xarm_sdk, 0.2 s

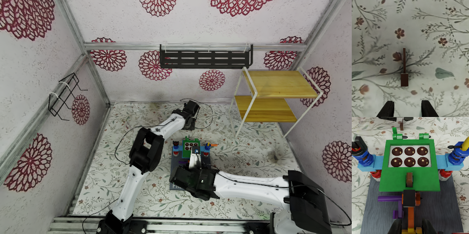R 237 10 131, 75 1 -66, -2 -100 -3, 25. L 513 34 62, 50 -6 -86, -9 -100 2, 28. Camera -74 76 833, 65 2 -76, 2 -100 -1
right.set_servo_cartesian([237.5, 10.5, 130.8, -177.2, -48.9, -3.3])
right.set_gripper_position(231)
left.set_servo_cartesian([512.8, 33.8, 62.1, 178.8, -30.3, -4.8])
left.set_gripper_position(261)

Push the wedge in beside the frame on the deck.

right.set_servo_cartesian([237.6, 10.7, 130.9, -177.0, -48.9, -3.4])
right.set_gripper_position(225)
left.set_servo_cartesian([514.9, 35.4, 54.5, 180.0, -30.2, -4.4])
left.set_gripper_position(264)
